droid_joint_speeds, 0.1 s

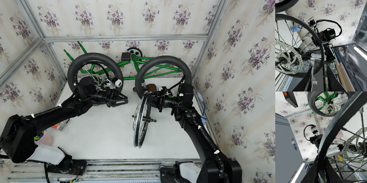R joints 7 66 48 8 -69 97, 264 -103 336, 21 98 -6, -27 0 -96, 15. L joints -30 81 55 26 67 -79, 238 -7 337, -10 -100 -1, -19 1 98, 34. Camera -156 -99 840, 67 5 -74, 8 -100 0

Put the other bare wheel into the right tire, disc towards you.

[0.03, 0.06, 0.00, 0.03, -0.01, 0.02, 1.00, -0.09, 0.16, 0.12, 0.11, 0.08, -0.08, 0.63]
